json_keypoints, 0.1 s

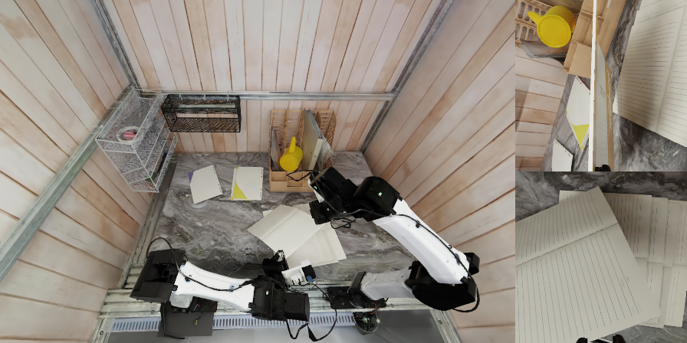R 198 -130 293, 37 17 -91, 28 -96 -7, 17. L 110 -20 176, 90 -27 -35, -43 -33 -84, 1. Camera -113 68 884, 63 -2 -77, -2 -100 1
{"right": {"points": [154.2, -150.6, 402.5, 193.2, -112.3, 294.2, 203.6, -147.3, 291.8]}, "left": {"points": [2.7, 12.9, 218.3, 105.6, -23.5, 167.3, 114.8, -16.6, 185.3]}}

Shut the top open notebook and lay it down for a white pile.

{"right": {"points": [227.4, -113.6, 369.7, 240.8, -50.2, 267.6, 254.0, -75.4, 258.1]}, "left": {"points": [1.7, 31.2, 215.5, 109.6, 10.1, 166.5, 116.9, 16.5, 184.0]}}
